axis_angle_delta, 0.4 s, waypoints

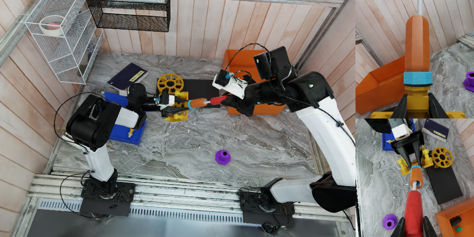R 228 -92 345, 33 60 -73, 94 -25 22, 21. L 298 30 201, 3 -100 3, -90 -4 -43, 22. Camera -186 33 894, 52 3 -85, 7 -100 1

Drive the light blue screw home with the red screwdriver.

right position: 0.3 0.1 -0.5; rotation: -0.21 0.75 -0.63 1.0; gripper: 1.6
left position: -0.1 -0.1 0.2; rotation: -0.23 -0.76 -0.61 1.2; gripper: 1.7
